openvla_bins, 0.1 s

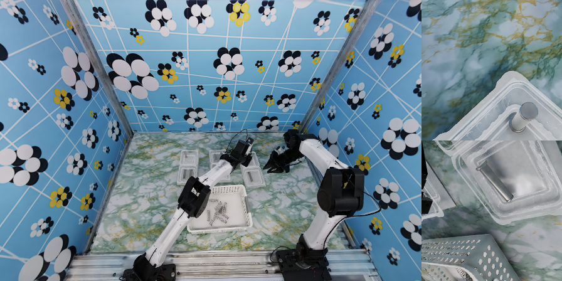R 277 142 860, -53 56 63, 77 64 8, 24. L 204 86 1015, 48 -6 88, 79 47 -40, 22. Camera 878, 1 -66 -75

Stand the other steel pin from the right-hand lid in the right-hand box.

127 128 129 130 128 123 65 125 125 119 133 131 125 62
